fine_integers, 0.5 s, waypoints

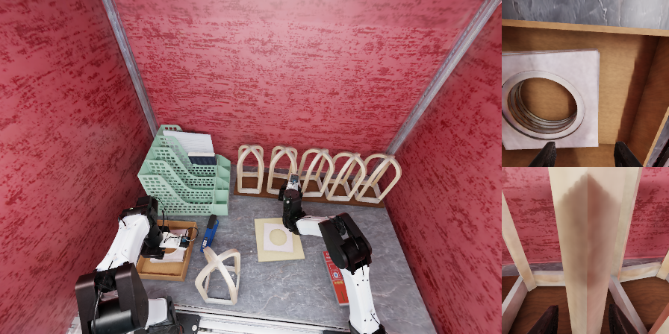R 570 -103 100, 99 -7 -15, -7 -100 0, 39. L 207 383 89, 0 0 -100, -100 -9 0, 45. Camera -78 53 872, 69 4 -72, 9 -100 3
56973,-10345,9955,23495,-838,20106,3890,20716,38328,8923,-23190,21177,-47,4515

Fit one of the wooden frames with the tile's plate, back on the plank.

56967,-10465,9839,23458,-926,20054,3406,20716,38328,8923,-23188,21175,-49,4534
